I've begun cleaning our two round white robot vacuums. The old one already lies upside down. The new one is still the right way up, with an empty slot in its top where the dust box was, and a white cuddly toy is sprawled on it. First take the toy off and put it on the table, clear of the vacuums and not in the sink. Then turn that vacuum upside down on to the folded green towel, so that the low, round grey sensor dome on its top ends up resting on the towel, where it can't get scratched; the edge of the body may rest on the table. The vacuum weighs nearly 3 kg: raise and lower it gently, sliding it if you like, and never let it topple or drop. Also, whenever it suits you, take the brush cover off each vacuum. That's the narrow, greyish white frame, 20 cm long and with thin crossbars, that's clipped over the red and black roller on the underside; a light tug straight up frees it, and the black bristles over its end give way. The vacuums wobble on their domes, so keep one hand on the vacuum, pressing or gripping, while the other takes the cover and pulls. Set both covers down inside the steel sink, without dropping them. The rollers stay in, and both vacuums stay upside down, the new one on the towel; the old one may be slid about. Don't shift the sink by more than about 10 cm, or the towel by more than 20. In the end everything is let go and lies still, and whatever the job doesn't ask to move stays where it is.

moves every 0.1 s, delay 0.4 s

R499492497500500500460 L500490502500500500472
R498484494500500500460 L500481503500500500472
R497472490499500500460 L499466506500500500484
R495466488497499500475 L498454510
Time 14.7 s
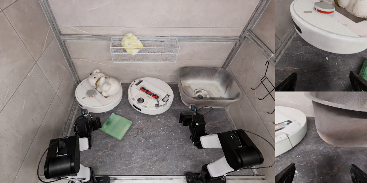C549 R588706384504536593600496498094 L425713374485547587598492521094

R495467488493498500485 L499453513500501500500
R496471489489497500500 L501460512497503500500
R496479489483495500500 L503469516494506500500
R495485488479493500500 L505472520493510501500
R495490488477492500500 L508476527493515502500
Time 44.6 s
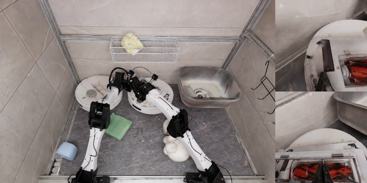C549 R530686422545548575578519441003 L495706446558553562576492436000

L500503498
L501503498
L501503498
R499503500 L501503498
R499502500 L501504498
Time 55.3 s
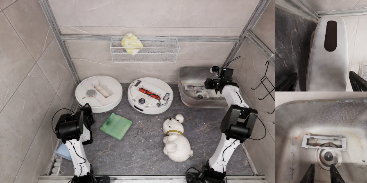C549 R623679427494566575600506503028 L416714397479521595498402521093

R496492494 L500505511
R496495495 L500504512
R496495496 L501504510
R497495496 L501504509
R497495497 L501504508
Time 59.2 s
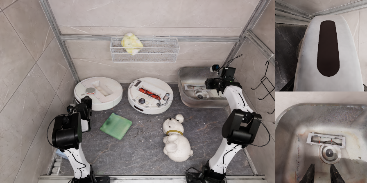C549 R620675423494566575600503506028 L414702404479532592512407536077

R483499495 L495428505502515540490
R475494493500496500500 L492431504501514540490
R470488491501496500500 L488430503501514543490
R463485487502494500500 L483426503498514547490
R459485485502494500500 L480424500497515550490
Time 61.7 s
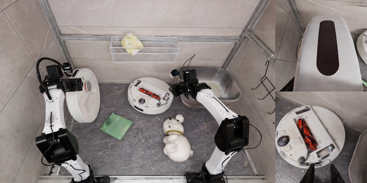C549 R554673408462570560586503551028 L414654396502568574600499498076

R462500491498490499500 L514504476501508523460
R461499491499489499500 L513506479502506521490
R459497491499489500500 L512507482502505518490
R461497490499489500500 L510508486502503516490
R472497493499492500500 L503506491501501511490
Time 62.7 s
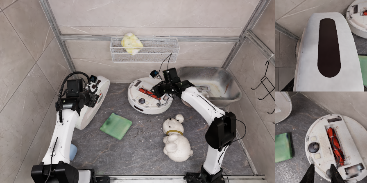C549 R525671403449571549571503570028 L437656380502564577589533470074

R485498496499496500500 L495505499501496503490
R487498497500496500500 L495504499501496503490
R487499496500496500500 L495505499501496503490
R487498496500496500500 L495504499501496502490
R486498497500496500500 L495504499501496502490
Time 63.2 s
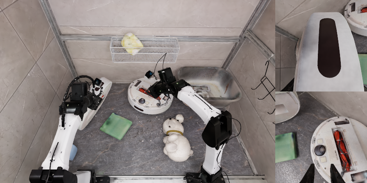C549 R518670402446571545567503574028 L440657378501562579587539469074

R490498497499497500500 L494504500501496501490
R493498498 L492503500501496500490
R496499498 L491503501501495500490
R496499498 L491502501501495500490
R496499498 L491502502500495500490
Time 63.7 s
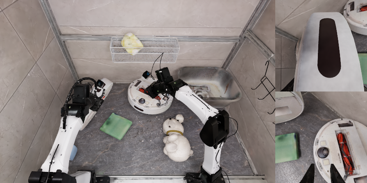C549 R515670401445571543564503577028 L442658377500561579585542468074

R496499499 L491502502500495500490
R496499499 L491502502500495499490
R497499499 L491502502500495499490
L492502502500496500490
L493502501500497500490
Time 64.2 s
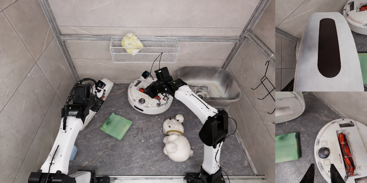C549 R514670401445572543564503577028 L442658377500561579585542468074

L496503501
L498502500
L500502500
L501502500
L501502500
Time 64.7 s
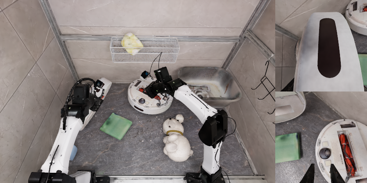C549 R514670400444572542563504578028 L440658377497560580586542472074

L501502500
hold
hold
hold
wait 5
L505503496500500502490
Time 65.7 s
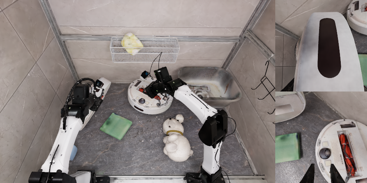C549 R514670400444572542563504578028 L440658378496560580586542472074

L510506493501501504490
L518511488503502508490
L523514483505503510490
L527517480506503511490
L528518480507503511490
L528516482509502509490
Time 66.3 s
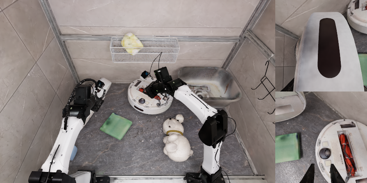C549 R514670400444572542563504578028 L442660377494559581584547472074

L529511486512501506490
L529508487514501504490
L529506488515501502490
R492503498501497500500 L529504489516501500490
R484505495501495500500 L530501491518500497490
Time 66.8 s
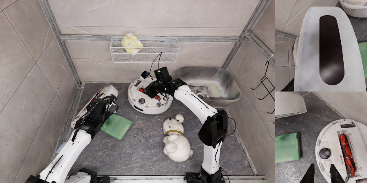C549 R513670400444572542563504578028 L451672368484554583564569468074

R472508490501491499500 L532499494520501496490
R464509488502489499500 L535498497521501495490
R460509486503487500500 L536496501522502493490
R461509486502487500500 L536495503523501492490
R462508487503487500500 L535493505523501490490
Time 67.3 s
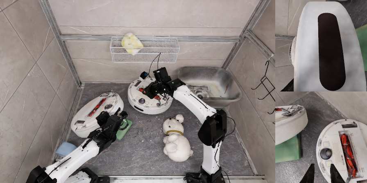C549 R510672399444572540560503580028 L457687359473546585541585467074

R462507488503487500500 L536493506522502491490
R462509486503487499500 L534491508521502489490
R462510486502487499500 L533489508520503488490
R463512485501488499500 L531486509519503487490
R465515484500489498500 L530484509518504486490
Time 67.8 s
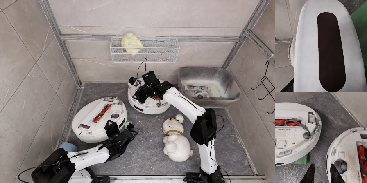C549 R494677394439573531546500589028 L463700354466533588521594473074

R466517483500491498500 L530482510516504486490
R466517483500492498500 L529485508513505490490
R467519483499493498500 L528488506510506493490
R469518486499495498500 L527491505508507494490
R480515490499497498500 L525491504506508495490
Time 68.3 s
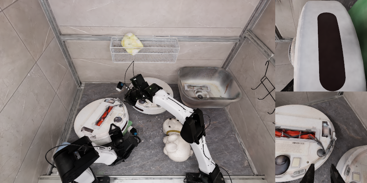C549 R477680390435572524532497595028 L466706354464522590520597484074

R485514492 L525493503504508496490
R488513494 L524495502503509497490
R486511496 L524496502502509498490
R487512495 L524497502502509498490
R492511496 L523497501501509498490
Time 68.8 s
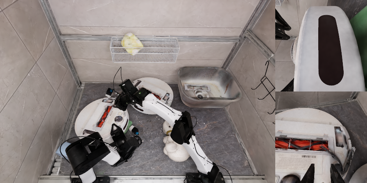C549 R465686384434573519524497597028 L468706355462516591522597492073

R495510497498502498500 L523498501500510499490
R497508499498503499500 L523499501499510499490
R495508499498503499500 L524501501499510499490
R495510498498503499500 L524502500499510500490
R493511497498502499500 L524503501499510500490
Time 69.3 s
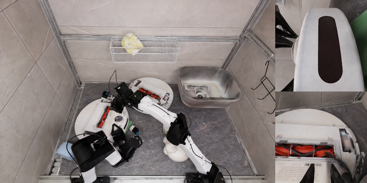C549 R459689383434572518522496597028 L468707355461513591522598495073

R494511497498502498500 L523503501498510501490
R496508499499503499500 L523502501497511501490
R500506499499503499500 L523502501496512501490
R502505499498503498500 L523502501496512502490
R502501500499503499500 L523502501496512502490
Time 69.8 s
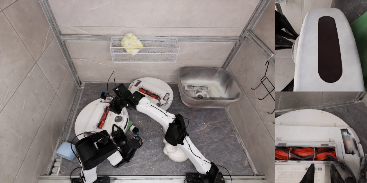C549 R457690382433572518522496597028 L468707355459510591522597499073

R501497501 L523502501496512501490
L522502501496511501490
L521502502496511500490
L519502502497510500490
L519502502497510500490
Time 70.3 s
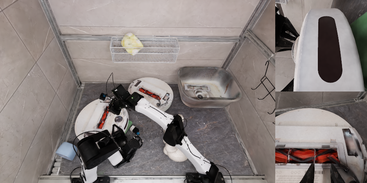C549 R456692382434573519523496597028 L469707355460510591521598499073

R500498500 L518501502497509499490
R500496500 L516501503498508498490
R500496500 L516501503498508497490
R500496500 L516501503498508497490
R500494500 L515501503498508497490
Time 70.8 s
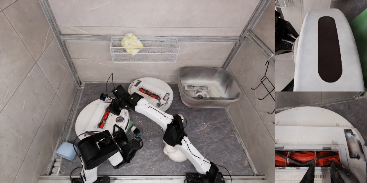C549 R457693382435574519525497597028 L470707355462510592518598497073

R500492501 L514501503498507497490
R500492501 L514501503498507497490
R500492500 L514501503498507497490
R500492500 L513501503498507497490
R500493500 L513501503498507497490
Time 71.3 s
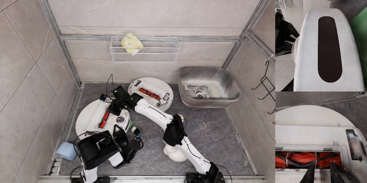C549 R457694382436574519525497597028 L470707355462510592518598496073

R500496500 L513501504498507497490
L513501504498507497490
L513501504498507497490
L513501503498507497490
L512501503499506496490
L512501503499506496490
